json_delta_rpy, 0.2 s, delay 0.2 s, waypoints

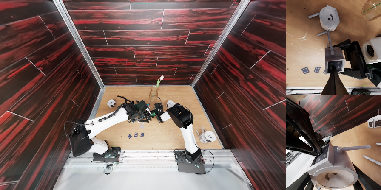R 254 72 88, -37 93 -4, 80 30 -52, 72. L 242 80 140, 34 -10 -93, 37 -90 23, 0. Camera -58 26 795, 63 4 -78, 5 -100 -1

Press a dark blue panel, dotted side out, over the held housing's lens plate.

{"right": {"position": {"x": -11.2, "y": 3.6, "z": 23.5}, "rotation": {"roll": 4.0, "pitch": -5.8, "yaw": 3.3}, "grip": 0.33}, "left": {"position": {"x": -0.1, "y": 7.6, "z": -34.7}, "rotation": {"roll": 3.0, "pitch": 3.3, "yaw": 0.3}}}
